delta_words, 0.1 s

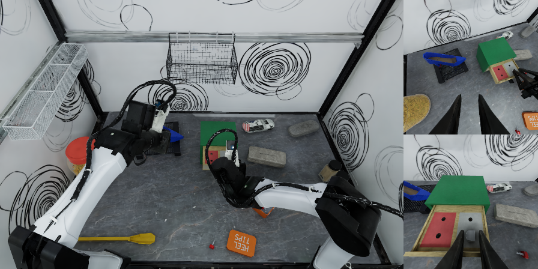R 105 717 484, 1 43 90, 100 -1 -1, 26. L -120 577 473, 24 71 66, 94 0 -34, 30. Camera 861, 1 76 64, 100 -1 0

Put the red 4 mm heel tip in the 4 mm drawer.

R right 4 up 17 near 30 tipnear 6 ccw 6 tipright 10 open 8 L right 0 tipaway 0 open 1
